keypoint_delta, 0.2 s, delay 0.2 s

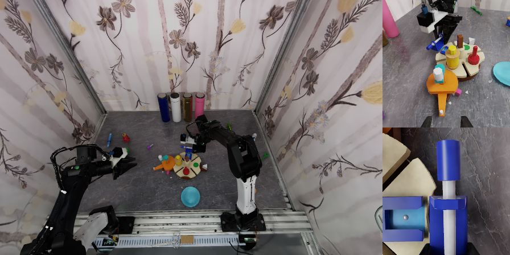R 22 809 508, -38 92 4, 12 1 99, 29. L -261 666 350, 82 39 41, 42 7 -91, 25. Camera 877, 0 77 64, 100 0 0

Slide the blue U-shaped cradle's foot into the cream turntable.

R496501499501498528493498469 L500500500502500496498500504
